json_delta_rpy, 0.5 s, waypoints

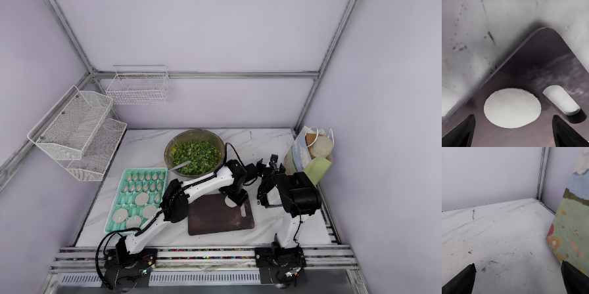R 412 -328 83, 92 -33 -19, -33 -94 3, 93. L 238 -119 39, -2 2 -100, -65 -76 0, 79. Camera -131 -60 876, 64 -1 -77, -1 -100 0

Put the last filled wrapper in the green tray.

{"right": {"position": {"x": 0.0, "y": -0.1, "z": 0.3}, "rotation": {"roll": 0.0, "pitch": -0.1, "yaw": 0.0}}, "left": {"position": {"x": 0.4, "y": 3.2, "z": -17.4}, "rotation": {"roll": -0.8, "pitch": -0.8, "yaw": 0.0}, "grip": 0.86}}
